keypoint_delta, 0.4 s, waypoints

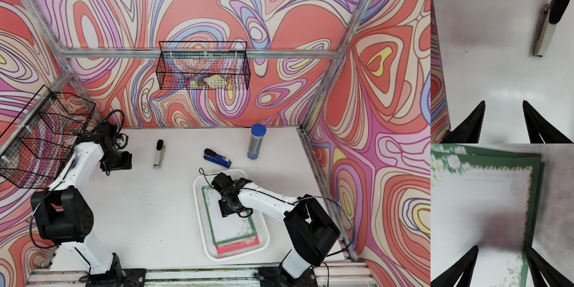R 88 841 347, 8 97 22, 96 -14 24, 78. L -386 740 480, -3 97 24, 99 1 10, 61. Camera 883, 0 77 64, 100 0 0

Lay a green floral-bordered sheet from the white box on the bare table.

R501508496462491484485515492 L500500501496500497504500499
